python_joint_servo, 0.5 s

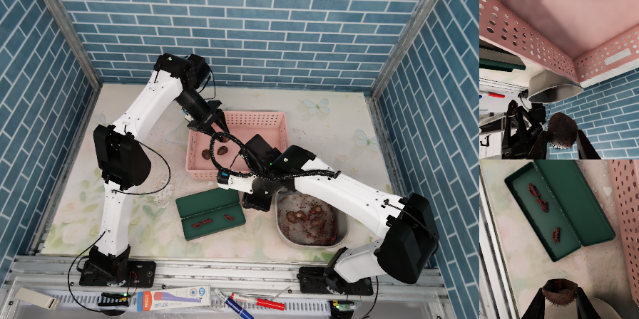R joints 49 83 66 -56 -12 -29, 180 -49 143, 3 35 -93, 98 -19 -3, 29. L joints -24 130 135 -94 42 -76, 351 28 208, -25 -62 -74, 81 -56 19, 29. Camera -143 -18 877, 53 -1 -85, 3 -100 2
right.servo_j([0.847, 1.448, 1.153, -0.977, -0.207, -0.500])
right.gripper.move(0.029)
left.servo_j([-0.415, 2.268, 2.353, -1.634, 0.730, -1.319])
left.gripper.move(0.029)

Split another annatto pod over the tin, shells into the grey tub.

right.servo_j([0.569, 1.181, 0.924, -0.956, 0.003, 0.007])
right.gripper.move(0.022)
left.gripper.move(0.022)
